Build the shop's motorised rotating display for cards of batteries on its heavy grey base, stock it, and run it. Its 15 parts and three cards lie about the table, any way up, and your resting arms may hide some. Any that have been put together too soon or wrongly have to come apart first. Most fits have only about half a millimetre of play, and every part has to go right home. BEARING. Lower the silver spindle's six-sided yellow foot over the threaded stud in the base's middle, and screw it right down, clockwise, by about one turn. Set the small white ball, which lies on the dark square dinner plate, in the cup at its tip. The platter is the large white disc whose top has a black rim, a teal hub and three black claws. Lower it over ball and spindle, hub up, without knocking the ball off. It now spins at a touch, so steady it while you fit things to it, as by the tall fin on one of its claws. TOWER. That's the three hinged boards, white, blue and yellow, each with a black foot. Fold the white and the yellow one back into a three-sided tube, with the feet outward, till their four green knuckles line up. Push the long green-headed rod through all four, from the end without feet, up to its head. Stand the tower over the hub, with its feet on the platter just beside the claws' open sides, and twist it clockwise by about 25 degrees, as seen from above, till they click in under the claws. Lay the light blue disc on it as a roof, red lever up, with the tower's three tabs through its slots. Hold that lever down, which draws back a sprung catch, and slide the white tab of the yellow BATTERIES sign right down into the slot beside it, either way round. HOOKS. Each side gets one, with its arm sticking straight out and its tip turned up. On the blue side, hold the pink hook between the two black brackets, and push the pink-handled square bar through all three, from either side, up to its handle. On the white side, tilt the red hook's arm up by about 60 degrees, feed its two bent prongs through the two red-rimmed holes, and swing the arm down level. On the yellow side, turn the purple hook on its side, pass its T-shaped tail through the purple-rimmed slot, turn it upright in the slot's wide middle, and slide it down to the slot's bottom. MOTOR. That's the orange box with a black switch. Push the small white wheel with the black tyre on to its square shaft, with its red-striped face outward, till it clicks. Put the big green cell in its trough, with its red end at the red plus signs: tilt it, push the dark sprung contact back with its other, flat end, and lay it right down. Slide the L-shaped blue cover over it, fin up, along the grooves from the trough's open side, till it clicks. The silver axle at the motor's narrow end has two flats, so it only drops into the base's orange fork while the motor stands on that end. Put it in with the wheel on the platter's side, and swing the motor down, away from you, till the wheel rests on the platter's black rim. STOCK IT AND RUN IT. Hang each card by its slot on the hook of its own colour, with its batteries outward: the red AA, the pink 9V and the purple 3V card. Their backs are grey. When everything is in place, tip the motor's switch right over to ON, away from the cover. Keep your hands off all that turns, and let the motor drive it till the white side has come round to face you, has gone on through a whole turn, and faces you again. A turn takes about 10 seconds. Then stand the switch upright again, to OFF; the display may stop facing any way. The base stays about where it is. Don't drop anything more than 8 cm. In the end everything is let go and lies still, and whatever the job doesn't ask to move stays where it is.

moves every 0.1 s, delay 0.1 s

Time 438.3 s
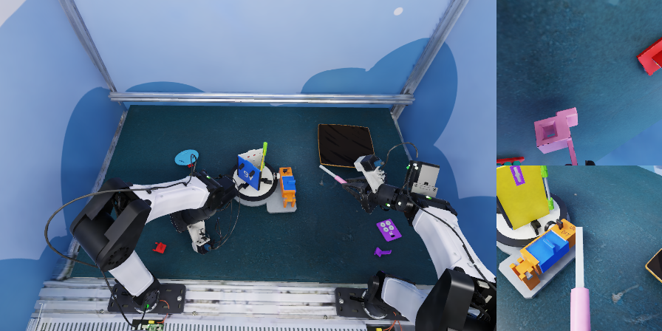C554 R567670356437549560570503571011 L444700339443580517429461442004

L489511497497503509500
L490510495496503508500
L489508494495502507500
L489506493495502507500
